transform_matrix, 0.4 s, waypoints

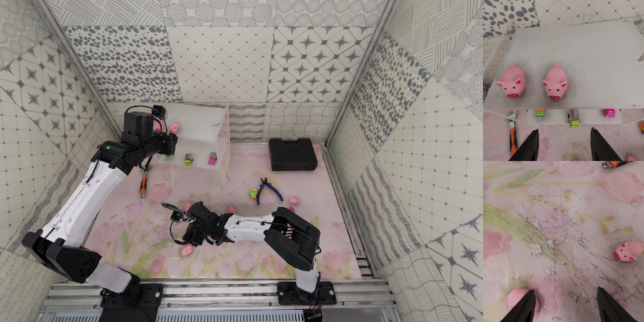R 208 132 81, 24 67 -71, 96 -29 5, 62. L 425 179 367, 82 -14 -56, -19 -98 -5, 52. Camera -119 -69 903, 63 -1 -77, -1 -100 1
right matrix: 0.170 0.957 0.236 0.208 0.688 -0.287 0.667 0.132 0.706 0.049 -0.707 0.081; gripper: 0.062
left matrix: 0.538 -0.194 0.820 0.425 -0.147 -0.980 -0.135 0.179 0.830 -0.048 -0.555 0.367; gripper: 0.052

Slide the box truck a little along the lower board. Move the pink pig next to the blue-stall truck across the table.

right matrix: 0.429 0.593 0.681 0.138 0.353 -0.804 0.478 0.121 0.831 0.035 -0.555 0.070; gripper: 0.063
left matrix: 0.380 -0.197 0.904 0.411 -0.144 -0.978 -0.153 0.164 0.914 -0.072 -0.400 0.247
